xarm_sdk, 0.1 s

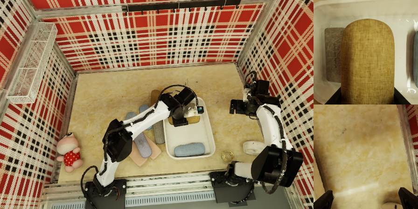R 297 -390 167, 39 -9 -92, -22 -98 0, 92. L 287 -95 139, 17 -32 -93, -99 -3 -17, 60. Camera -115 46 977, 51 -2 -86, -7 -100 -2
right.set_servo_cartesian([296.7, -390.3, 167.4, 179.9, -23.3, -12.5])
right.set_gripper_position(850)
left.set_servo_cartesian([287.1, -94.7, 139.2, -169.7, -18.7, -91.9])
left.set_gripper_position(556)

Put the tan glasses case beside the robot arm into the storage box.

right.set_servo_cartesian([296.7, -390.3, 167.5, 180.0, -23.3, -12.5])
left.set_servo_cartesian([290.5, -106.0, 130.4, -169.2, -20.3, -93.5])
left.set_gripper_position(177)
